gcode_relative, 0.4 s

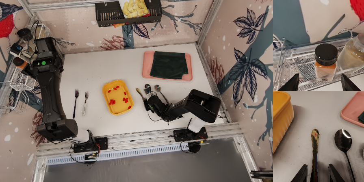R 263 -62 34, 77 35 -53, 42 -91 0, 33. L 311 497 400, 26 90 -34, 96 -27 0, 65. Camera -170 25 945, 47 -3 -88, -10 -99 -2

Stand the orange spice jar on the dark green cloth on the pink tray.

T1 G91 G1 X0.4 Y-74.6 Z61.3 A-1.0 B2.6 C-4.7 S42.0
T2 G91 G1 X8.9 Y27.3 Z-6.2 A0.0 B0.0 C-0.1 S66.2
